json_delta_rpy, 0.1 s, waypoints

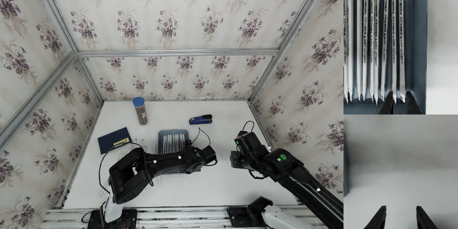R 203 -245 165, 46 -4 -89, -9 -100 0, 39. L 227 -31 44, 35 3 -93, 2 -100 -3, 17. Camera -60 51 789, 65 -1 -76, -2 -100 0

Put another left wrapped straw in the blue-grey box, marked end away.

{"right": {"position": {"x": 0.3, "y": -0.5, "z": 0.5}, "rotation": {"roll": -0.1, "pitch": 0.0, "yaw": -0.4}}, "left": {"position": {"x": -22.7, "y": 47.1, "z": 50.7}, "rotation": {"roll": -0.7, "pitch": -0.7, "yaw": 0.4}}}
